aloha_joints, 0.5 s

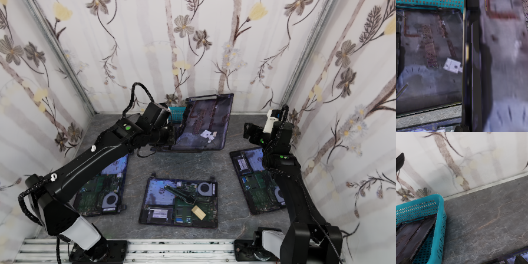R joints -6 68 51 -5 -14 19, 397 -303 273, 92 14 -38, -2 -92 -39, 86. L joints -40 93 95 -51 -4 -35, 345 32 284, 56 -35 -75, -19 -94 30, 2. Camera -131 -60 885, 64 -1 -77, 0 -100 1
[-0.692, 1.625, 1.664, -0.887, -0.073, -0.604, 0.03, -0.102, 1.186, 0.885, -0.086, -0.237, 0.338, 0.90]

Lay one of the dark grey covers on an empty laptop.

[-0.697, 1.582, 1.630, -0.813, -0.092, -0.616, 0.00, -0.177, 1.356, 1.392, -0.768, -0.629, 0.431, 0.74]
